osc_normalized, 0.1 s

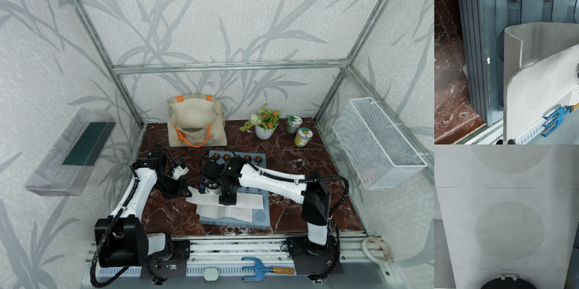R 176 42 123, 1 6 -100, 100 -9 0, 49. L 184 200 149, -9 -62 -78, -9 -77 63, 0. Camera -106 65 881, 60 1 -80, -2 -100 -3

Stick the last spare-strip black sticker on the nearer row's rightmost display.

[-0.003, -0.001, -0.001, 0.000, 0.000, 0.000, 0.35, 0.002, -0.002, 0.001, 0.000, 0.000, 0.000, 1.00]
